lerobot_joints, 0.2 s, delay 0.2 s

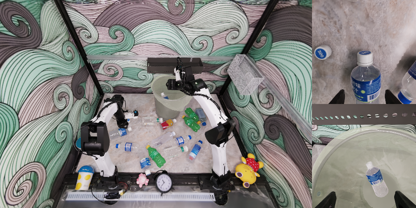R joints 26 124 140 -53 -1 17, 520 -54 324, 72 36 -60, 26 -93 -24, 77. L joints -1 104 83 -68 8 68, 340 273 111, 3 -13 -99, -94 -34 2, 53. Camera -129 54 890, 65 0 -76, 0 -100 0
{"right_j1.pos": 25.5, "right_j2.pos": 123.7, "right_j3.pos": 139.5, "right_j4.pos": -53.2, "right_j5.pos": -1.1, "right_j6.pos": 17.2, "right_grip.pos": 82, "left_j1.pos": -0.5, "left_j2.pos": 103.6, "left_j3.pos": 83.1, "left_j4.pos": -67.8, "left_j5.pos": 7.5, "left_j6.pos": 68.3, "left_grip.pos": 56}

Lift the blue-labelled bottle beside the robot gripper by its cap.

{"right_j1.pos": 25.5, "right_j2.pos": 123.7, "right_j3.pos": 139.5, "right_j4.pos": -53.2, "right_j5.pos": -1.1, "right_j6.pos": 17.2, "right_grip.pos": 83, "left_j1.pos": -4.7, "left_j2.pos": 107.6, "left_j3.pos": 75.4, "left_j4.pos": -54.7, "left_j5.pos": 7.2, "left_j6.pos": 61.6, "left_grip.pos": 57}
